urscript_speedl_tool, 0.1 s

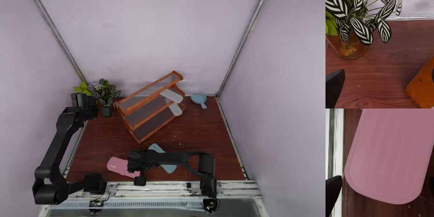R -157 841 211, -41 91 -1, 1 2 100, 86. L -369 581 476, 0 65 76, 100 1 -2, 86. Camera 878, -1 77 63, 100 1 0

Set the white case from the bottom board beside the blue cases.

speedl(in_tool([0.000, -0.005, 0.002, 0.00, 0.00, 0.00]), a=5) # right
rq_move(1) # right
speedl(in_tool([0.000, 0.000, 0.000, 0.00, 0.00, 0.00]), a=5) # left
rq_move(1) # left
